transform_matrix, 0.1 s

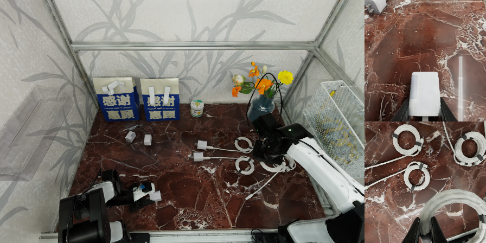R 270 -239 184, 26 -12 -96, -38 -92 1, 16. L 168 214 21, 19 -78 -60, -97 -24 1, 35. Camera -111 84 875, 63 -1 -77, 0 -100 1
right matrix: 0.885 -0.384 0.263 0.270 -0.367 -0.923 -0.115 -0.239 0.287 0.005 -0.958 0.184; gripper: 0.016
left matrix: 0.151 -0.970 0.192 0.168 -0.578 -0.245 -0.779 0.214 0.802 0.007 -0.597 0.021; gripper: 0.035

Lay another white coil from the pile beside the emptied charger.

right matrix: 0.623 -0.756 0.198 0.248 -0.714 -0.654 -0.251 -0.217 0.320 0.015 -0.947 0.148; gripper: 0.000
left matrix: 0.151 -0.970 0.192 0.167 -0.578 -0.245 -0.778 0.214 0.802 0.007 -0.598 0.021; gripper: 0.000
